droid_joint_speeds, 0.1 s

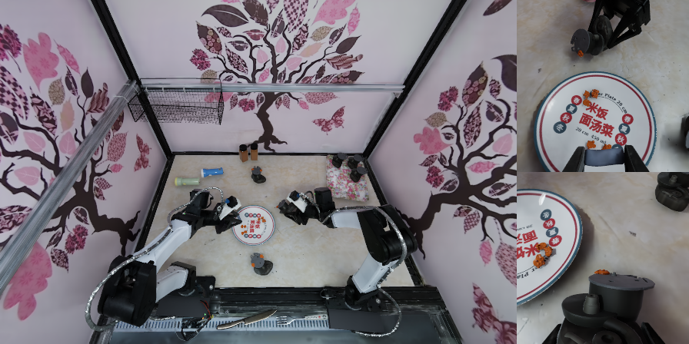R joints 19 101 40 16 -37 -31, 330 -81 57, 32 76 -57, 92 -40 -1, 55. L joints -11 63 29 -17 47 37, 233 142 134, 31 -78 -54, -91 -40 6, 29. Camera -145 37 903, 63 4 -78, 7 -100 1

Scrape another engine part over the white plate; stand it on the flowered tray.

[0.00, 0.01, 0.02, -0.02, 0.00, 0.00, 0.85, 0.00, 0.00, 0.00, 0.00, 0.00, 0.00, 1.00]
